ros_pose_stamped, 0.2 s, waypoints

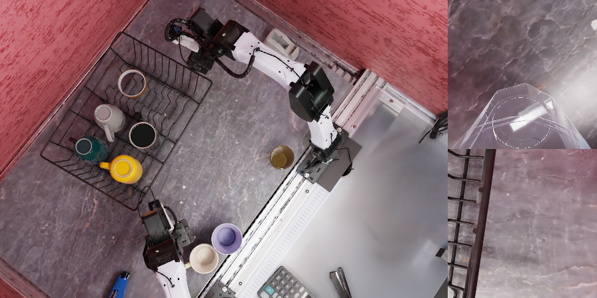R 477 -284 140, 40 18 -90, 27 -96 -7, 71. L 225 176 74, 14 -9 -99, -50 -86 1, 79. Camera 138 38 1352, 9 -12 -99, -80 -60 0
right_pose: {position: {x: 0.4770, y: -0.2836, z: 0.1399}, orientation: {x: -0.967, y: -0.123, z: -0.213, w: 0.064}}
right_gripper: {position: 0.0711}
left_pose: {position: {x: 0.2253, y: 0.1755, z: 0.0736}, orientation: {x: 0.962, y: -0.259, z: 0.080, w: 0.025}}
left_gripper: {position: 0.0794}

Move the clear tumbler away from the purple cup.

right_pose: {position: {x: 0.4575, y: -0.3115, z: 0.1629}, orientation: {x: -0.962, y: -0.123, z: -0.234, w: 0.065}}
right_gripper: {position: 0.0848}
left_pose: {position: {x: 0.2256, y: 0.1756, z: 0.0808}, orientation: {x: 0.963, y: -0.257, z: 0.081, w: 0.025}}
left_gripper: {position: 0.0385}
